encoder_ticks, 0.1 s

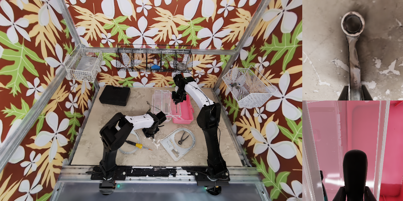R joints 19 136 135 -78 -2 23, 470 -135 127, 16 9 -98, -6 -99 -10, 21. L joints -48 111 69 -47 -8 -81, 250 66 22, 11 7 -99, 54 -84 0, 18. Camera -127 65 865, 63 -1 -77, 0 -100 1
2264,3596,3580,1160,2027,2304,21,1499,3306,2838,1516,1963,1123,18

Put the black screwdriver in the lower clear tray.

2267,3582,3585,1162,2030,2318,0,1493,3313,2839,1519,1949,1130,0
